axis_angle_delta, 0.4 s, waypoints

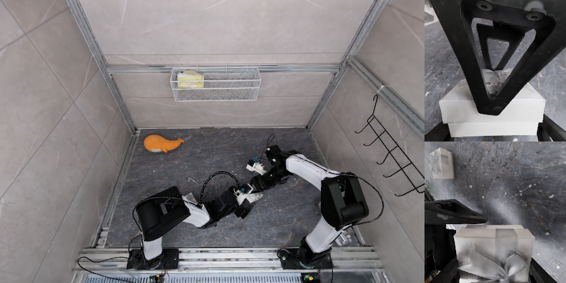R 258 -122 104, -18 58 -79, 45 -67 -59, 72. L 231 -89 84, 51 -75 -42, -83 -56 1, 84. Camera -122 67 901, 64 0 -76, 0 -100 0

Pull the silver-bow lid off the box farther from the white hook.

right position: 0.0 0.0 0.0; rotation: -0.28 0.96 0.04 0.1; gripper: 7.0
left position: 0.0 0.0 0.0; gripper: 7.9
